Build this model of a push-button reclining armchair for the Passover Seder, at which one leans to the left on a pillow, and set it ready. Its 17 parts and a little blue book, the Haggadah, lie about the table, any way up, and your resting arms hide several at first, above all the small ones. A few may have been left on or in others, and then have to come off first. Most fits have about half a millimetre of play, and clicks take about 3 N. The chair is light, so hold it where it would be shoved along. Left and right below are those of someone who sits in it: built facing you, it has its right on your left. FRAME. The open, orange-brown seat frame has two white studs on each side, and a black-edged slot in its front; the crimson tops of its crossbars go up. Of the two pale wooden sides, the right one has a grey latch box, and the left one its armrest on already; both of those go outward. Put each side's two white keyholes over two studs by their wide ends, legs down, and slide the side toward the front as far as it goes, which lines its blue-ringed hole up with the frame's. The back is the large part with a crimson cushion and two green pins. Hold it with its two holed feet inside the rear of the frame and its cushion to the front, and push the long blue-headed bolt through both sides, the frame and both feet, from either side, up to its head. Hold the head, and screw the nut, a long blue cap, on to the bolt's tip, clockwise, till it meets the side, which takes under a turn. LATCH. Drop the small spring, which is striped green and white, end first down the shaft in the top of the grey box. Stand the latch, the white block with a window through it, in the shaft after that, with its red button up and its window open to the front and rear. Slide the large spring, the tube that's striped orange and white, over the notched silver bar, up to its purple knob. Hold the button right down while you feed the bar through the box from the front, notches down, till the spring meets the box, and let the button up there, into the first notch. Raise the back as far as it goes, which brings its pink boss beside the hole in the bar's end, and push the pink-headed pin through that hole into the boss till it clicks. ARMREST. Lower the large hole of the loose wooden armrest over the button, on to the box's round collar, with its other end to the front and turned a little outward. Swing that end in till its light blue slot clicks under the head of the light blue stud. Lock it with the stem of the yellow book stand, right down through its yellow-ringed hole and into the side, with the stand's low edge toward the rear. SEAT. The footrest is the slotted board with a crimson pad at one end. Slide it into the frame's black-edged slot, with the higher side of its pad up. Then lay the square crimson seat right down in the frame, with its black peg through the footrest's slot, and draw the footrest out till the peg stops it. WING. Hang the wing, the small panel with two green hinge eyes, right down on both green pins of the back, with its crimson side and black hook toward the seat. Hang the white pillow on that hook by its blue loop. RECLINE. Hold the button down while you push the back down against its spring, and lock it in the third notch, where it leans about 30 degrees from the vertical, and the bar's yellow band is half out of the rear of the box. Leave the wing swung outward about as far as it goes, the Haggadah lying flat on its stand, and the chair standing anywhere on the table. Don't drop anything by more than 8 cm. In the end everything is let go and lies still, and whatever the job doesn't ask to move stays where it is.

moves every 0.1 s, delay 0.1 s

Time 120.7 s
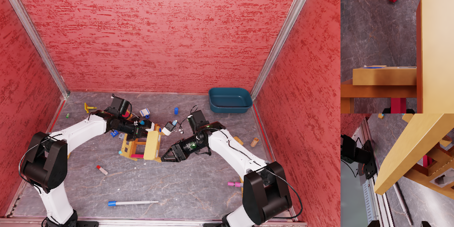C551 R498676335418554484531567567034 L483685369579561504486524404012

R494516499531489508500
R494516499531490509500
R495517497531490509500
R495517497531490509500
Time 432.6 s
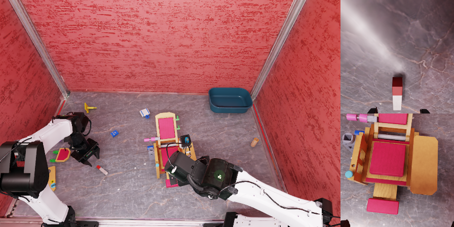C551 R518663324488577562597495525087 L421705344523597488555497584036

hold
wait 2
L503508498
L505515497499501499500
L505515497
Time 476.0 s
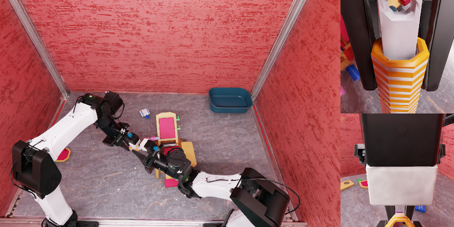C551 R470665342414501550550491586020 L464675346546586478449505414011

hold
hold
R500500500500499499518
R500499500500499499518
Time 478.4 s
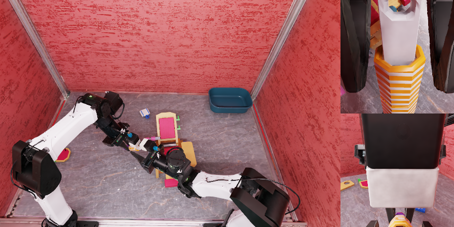C551 R470665342414501550550491586036 L464675346546586478449505414011

R516497493500506503500 L485492514496489497490
R515492495500508505500 L487490516494487497490
R511488500501510506500 L494488515493486496490
R511487503500512507500 L497486514492485496490
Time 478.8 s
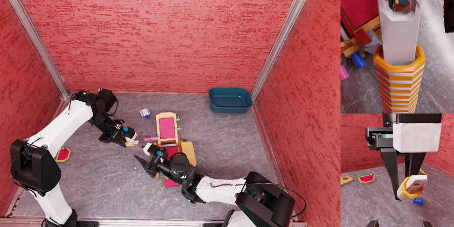C551 R474667339415502553553491584036 L460674350549585480457504410011

R510486505500513508500 L498486514491483495490
R510486507500514509500 L499485514490482495490
R510485509499515510507 L501484514489481494490
R509486510499516510507 L503484515488480494490
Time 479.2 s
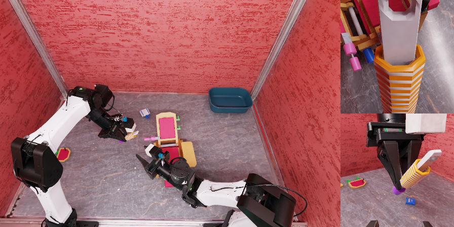C551 R476666339422498563562493578037 L459670354556581482473497404011

R508488511499516510500 L505483515488480493490
R507491512498516510500 L505483515487480493490
R506491515498516510500 L506482516486480493490
R505489515498517511500 L507482516486480492490
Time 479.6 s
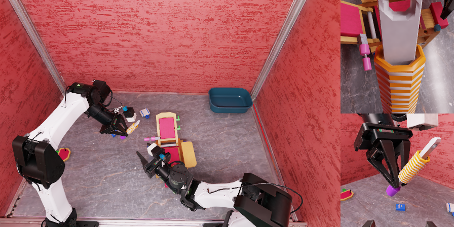C551 R478664341431493572573497569042 L461666358563576484490487401011

R503484516498517512500 L508482516485480492490
R501481516498516513500 L508482515485480492490
R501480517498516514500 L509481517485480492490
R501483517498516513500 L510481517485481492490
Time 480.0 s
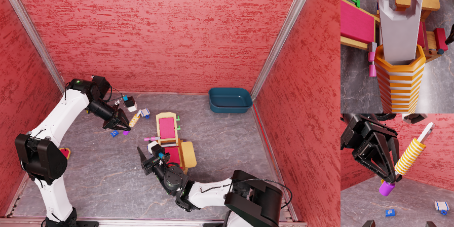C551 R479662345444489582582503557042 L463662362570570486507473404011

R500486516498516513500 L511482517485482491490
R500486516498515512500 L512482516484483491490
R499486516498515512500 L513482516485484491490
R499486516497515512500 L514481517486484491490
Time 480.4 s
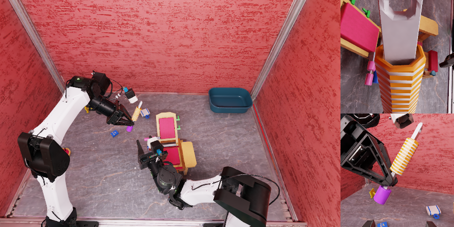C551 R479660350457485589589511544042 L467658365577563487521456413011

R498487515497514512500 L514482516487486492490
R498490515497513512500 L514482516487486492490
R498492515497512511500 L514483516488488492490
R498493514497511510500 L515484514489489492490
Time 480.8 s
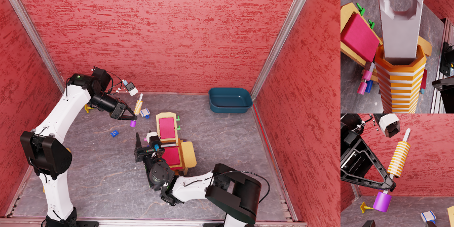C551 R479657354471483594592521532042 L470654368582557490530442424011

R498494510497508507500 L512487512493492494490
R498495509498508506500 L511488511494494495490
R498497509498507505500 L510488511496495495490
R496499510497507505500 L511489511496495495490
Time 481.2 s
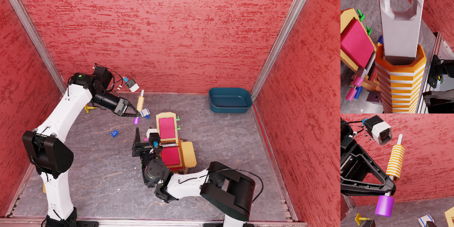C551 R479654357481482596593528524042 L472651370585552491534433434011

R497499508498505504500 L509491508498496496490
R497499508498505504500 L509491509498497496490
R496500509498505503500 L509491509499497496490
R495500510497505503500 L510490510498496496490
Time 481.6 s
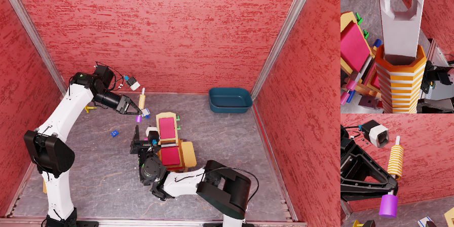C551 R478654359487482597593532519042 L474650371587549491535428441011

R495500508498504502500 L508492508500497497490
R496502505498502501500 L506493507502499498490
R496504504 L504494507503499498490
R496504504 L504494507504500498490
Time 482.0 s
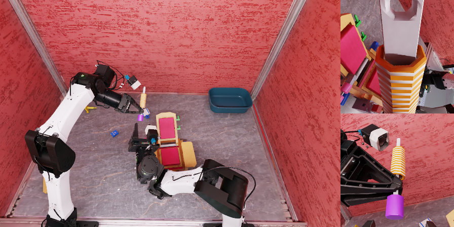C551 R478652360490482598592535516042 L476649372587548491536425444011

R496504503 L504495506504500498490
R496504503 L503495506504500499490
R497504503 L503496505504500499490
R498502502 L502497504503500499490
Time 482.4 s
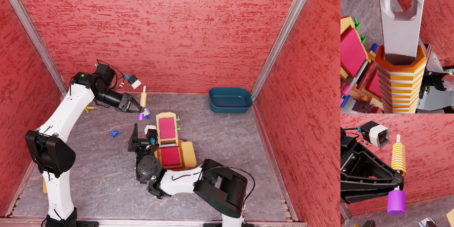C551 R477653360490483598592535516042 L476648372588547492535425444011

R499501502 L501498502
hold
hold
hold
